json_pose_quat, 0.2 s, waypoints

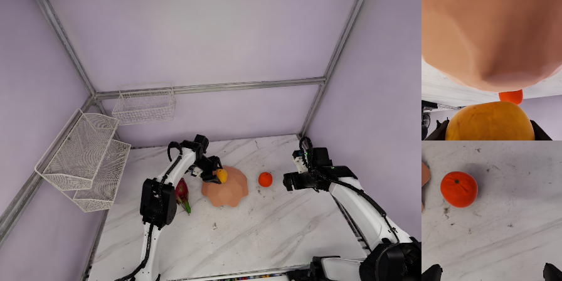R 320 -306 173, 48 4 -88, 8 -100 0, 92. L 413 7 123, -9 -61 -79, 96 -25 9, 66. Camera -79 64 869, 70 -3 -72, -8 -100 -3
{"right": {"position": [0.320, -0.306, 0.173], "rotation": [0.011, -0.968, -0.037, -0.249], "gripper": 0.092}, "left": {"position": [0.413, 0.007, 0.123], "rotation": [0.231, 0.756, 0.567, -0.232], "gripper": 0.066}}

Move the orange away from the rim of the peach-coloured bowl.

{"right": {"position": [0.314, -0.305, 0.174], "rotation": [0.011, -0.968, -0.045, -0.247], "gripper": 0.093}, "left": {"position": [0.427, -0.012, 0.116], "rotation": [0.244, 0.755, 0.559, -0.243], "gripper": 0.046}}
